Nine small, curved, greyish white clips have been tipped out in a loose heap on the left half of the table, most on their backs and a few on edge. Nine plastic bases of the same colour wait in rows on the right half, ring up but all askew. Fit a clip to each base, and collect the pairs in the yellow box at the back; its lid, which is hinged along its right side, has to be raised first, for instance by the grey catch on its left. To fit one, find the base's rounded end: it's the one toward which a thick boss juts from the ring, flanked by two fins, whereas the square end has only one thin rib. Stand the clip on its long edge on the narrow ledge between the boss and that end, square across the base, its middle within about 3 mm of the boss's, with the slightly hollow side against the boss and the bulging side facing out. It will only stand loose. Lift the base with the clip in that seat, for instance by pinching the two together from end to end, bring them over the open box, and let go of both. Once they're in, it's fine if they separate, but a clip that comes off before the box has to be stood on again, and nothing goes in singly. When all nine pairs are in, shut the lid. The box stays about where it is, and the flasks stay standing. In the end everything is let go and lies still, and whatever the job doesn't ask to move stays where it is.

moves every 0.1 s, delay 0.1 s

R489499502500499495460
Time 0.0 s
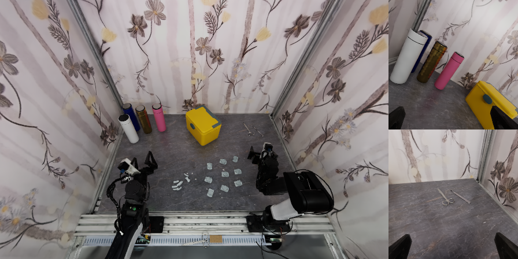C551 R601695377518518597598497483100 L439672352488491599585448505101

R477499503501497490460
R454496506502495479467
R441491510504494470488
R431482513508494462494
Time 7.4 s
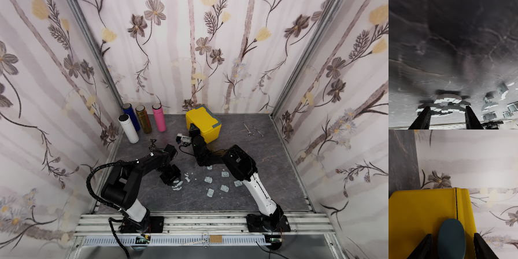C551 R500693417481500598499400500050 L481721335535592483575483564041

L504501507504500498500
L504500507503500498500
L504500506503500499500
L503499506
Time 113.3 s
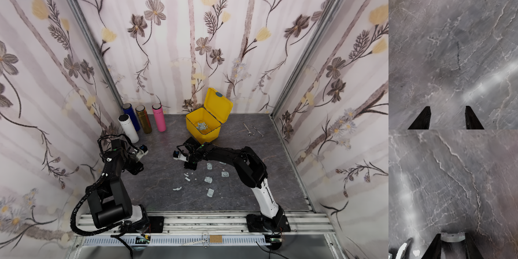C551 R491722362458591506517502599028 L428708351518594528582501443041

R526459497
R549455492
R570458489501498502500
R583466485500497501500
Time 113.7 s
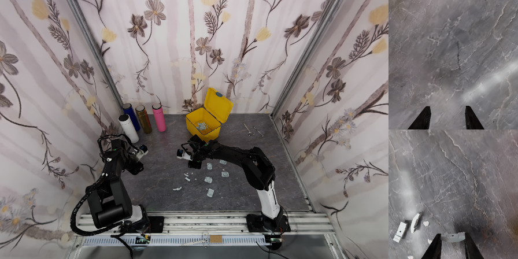C551 R500714360459591506517501599028 L428708351518594528582501443041

R583471484500496501500
R582484481500494501500
R581494478500493502500
R581505477500492501500
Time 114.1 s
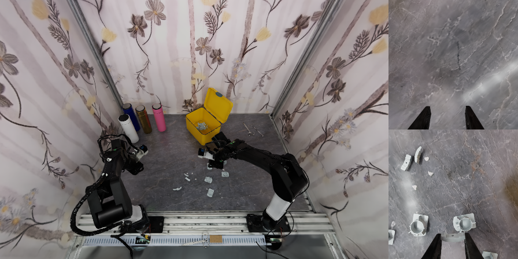C551 R529707356459591507517501598028 L428708351518594528582501443041

R579511477500492501500
R566510480500491502500
R556508481500491503500
R534508486501491503500
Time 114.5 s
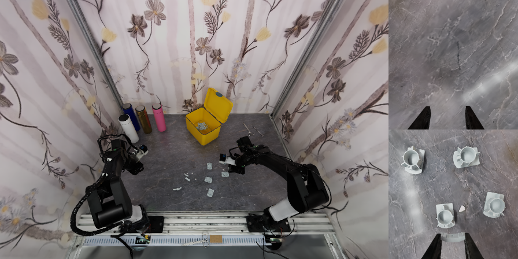C551 R556712351461592505516501599028 L428708351518594528582501443041

R518511488501492503500
R500513491500493503500
R490514495500495503500
R485511499500497502500
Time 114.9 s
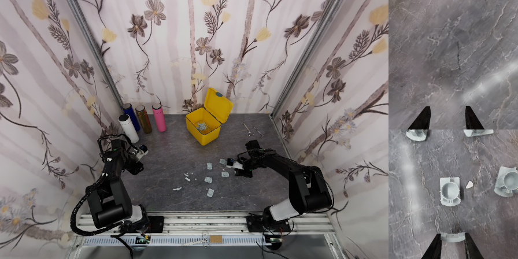C551 R564716348460592504511501599028 L428708351518594528582501443041

R484509500
R484505500
R486505501498502502500
R487505499498502502500
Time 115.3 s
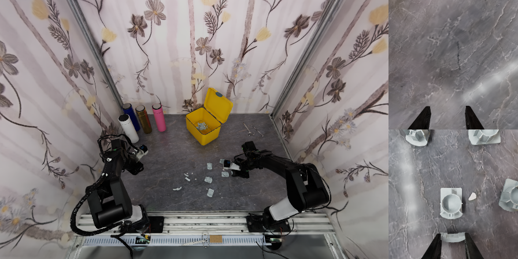C551 R559719348459591504507499600028 L428708351518594528582501443041

R488506499497503501500
R492504498497503501500
R495503498497503501500
R498502498497503501500
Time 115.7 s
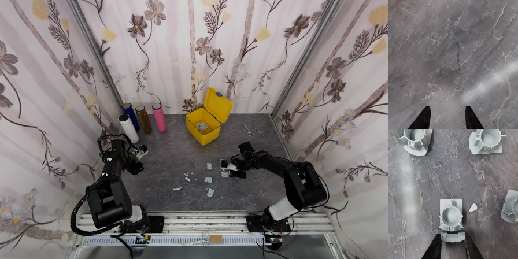C551 R556720349458591504507498600028 L428708351518594528582501443041

R499502497497502500500
R499502497497502500500
R499502497497502500500
R499502497497501500500
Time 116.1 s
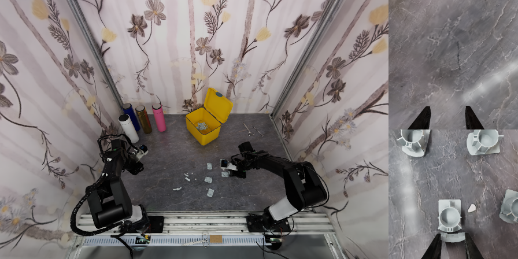C551 R556720349458591505508498600028 L428708351518594528582501443041

R500501497
R500500498
R500499498
hold
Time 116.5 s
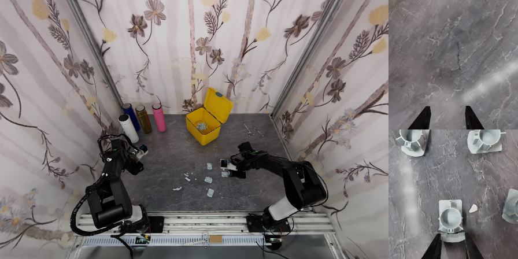C551 R556721349458591504509500600028 L428708351518594528582501443041

R498500500
R497500502
R496501502
R496500502
R497499502
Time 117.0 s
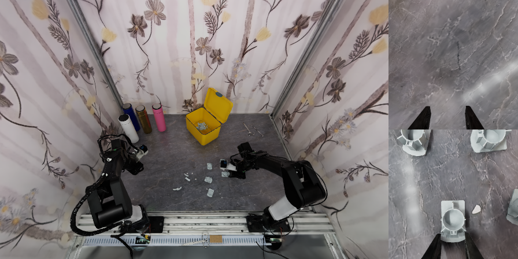C551 R556721348459591502509502600028 L428708351518594528582501443041

R497499502501499502500
R497499502
R498499503
R498499503
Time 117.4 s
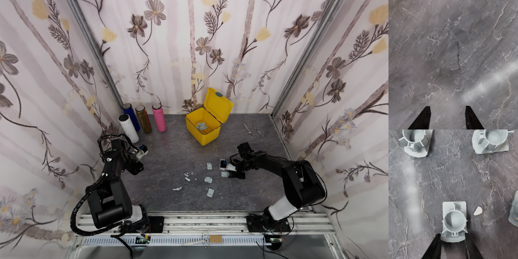C551 R555721348459591502509502600028 L428708351518594528582501443041

R498499503
R498499503
R499499503
R499499503
R500499502
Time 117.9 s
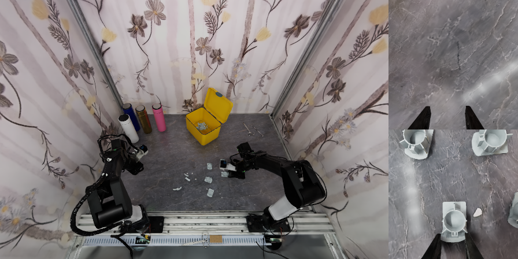C551 R555721348458591502508502600028 L428708351518594528582501443041

hold
hold
hold
R500500500500500499538
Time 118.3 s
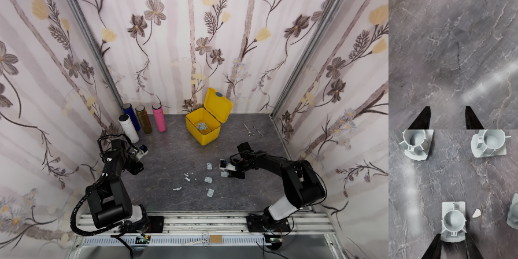C551 R555721348457590502508501600028 L428708351518594528582501443041

R500500500500500499538
R500500500500500500523
hold
hold
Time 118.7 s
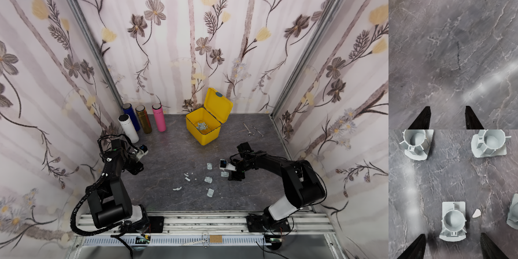C551 R555721348457590502508501600065 L428708351518594528582501443041

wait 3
R500491501
R499482500500501499500
R498479501499509498500
R498478502499518497500
R497484501496537495500
R496491502492554494500
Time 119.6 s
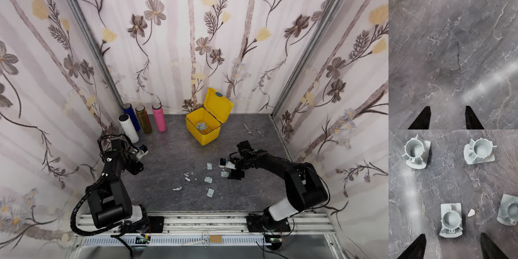C551 R553717349458591505516502599065 L428708351518594528582501443041

R497497502490568493500
R500501503489577492500
R503501506490581492500
R504499508492583491500
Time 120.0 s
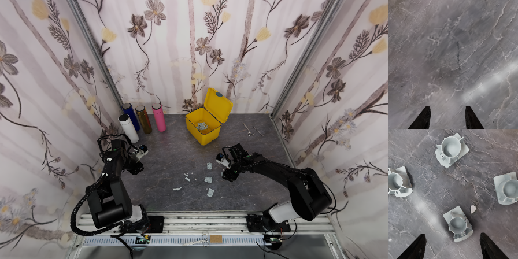C551 R550716346472595514565508576065 L428708351518594528582501443041

R505497510494576492500
R505497509496568492500
R509498506497553493500
R510498504499541494500
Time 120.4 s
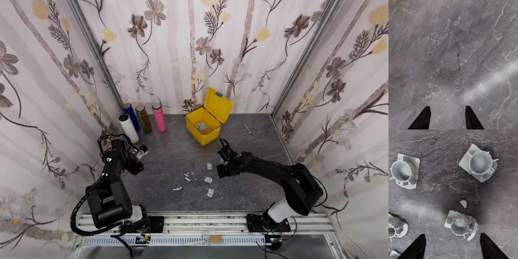C551 R547716347490598518598506520065 L428708351518594528582501443041

R510497503500526495500
R509497503502516496500
R507497503502509496500
R506497504503506496500
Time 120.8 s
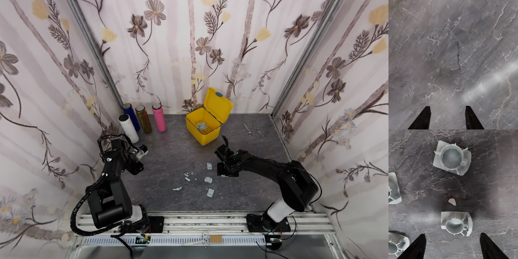C551 R549716347497599517600504495065 L428708351518594528582501443041

R505497504503504496500
R504496504503503497500
R503497504502502498500
R502498503
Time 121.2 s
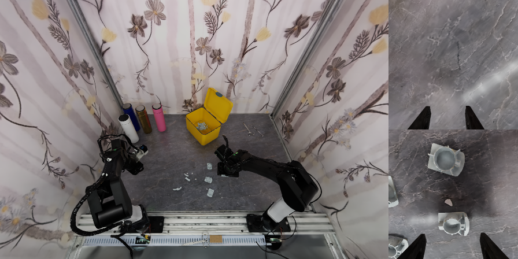C551 R550716348499598518600502492065 L428708351518594528582501443041

R501499502
hold
hold
hold
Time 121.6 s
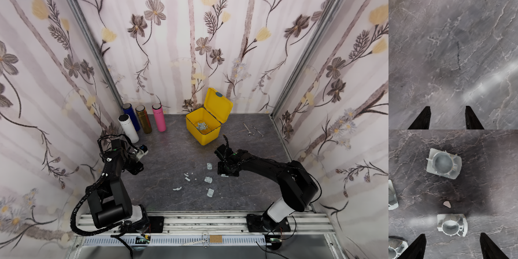C551 R550716348501598519600501491065 L428708351518594528582501443041

hold
R500504500
R499508500
R499513500
R499516500
R500517499
R500517498501500500500
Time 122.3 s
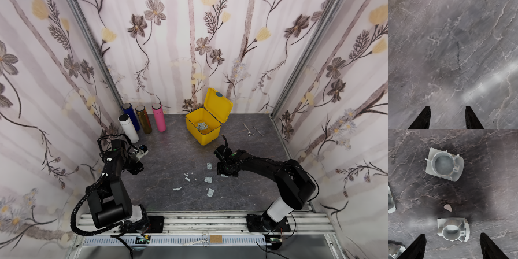C551 R550718349501598519600501491065 L428708351518594528582501443041

R500513499
R500509499
R500506499
R501505498
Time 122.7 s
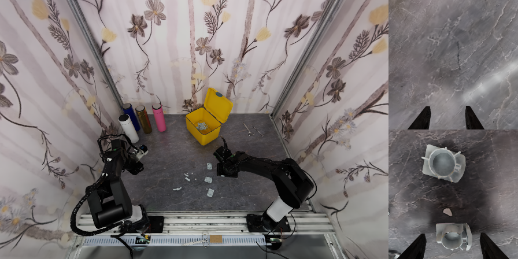C551 R549720349501598520600501491065 L428708351518594528582501443041

R502506497
R502506496
R501504497
R500502499
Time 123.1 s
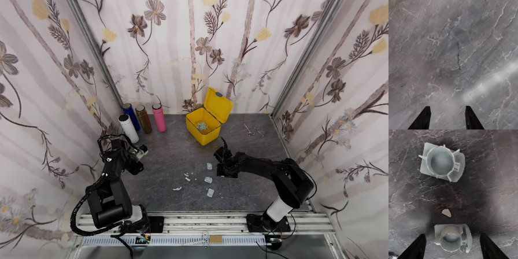C551 R550722349501598520600501491065 L428708351518594528582501443041

hold
hold
hold
hold
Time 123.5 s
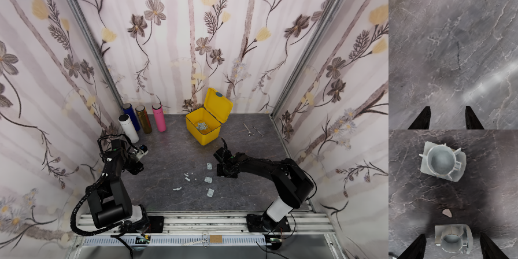C551 R550722349501598520600501491065 L428708351518594528582501443041

R501500499499500500470
R501500499500500500470
R501500499500500500483
R501500499500500500495
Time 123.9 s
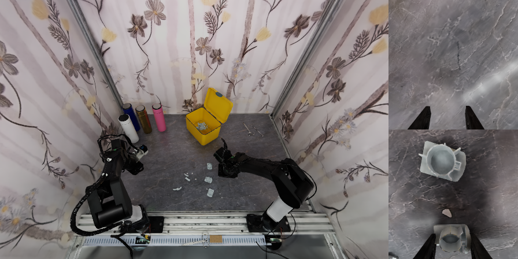C551 R550722349501598520600501491041 L428708351518594528582501443041

R501500499499500500495
R501500499500500500495
R500500499500500500505
hold
R502489499
R502479499499501500500
R500465510502498500500
R496453524506494501500
R488444550515487503500
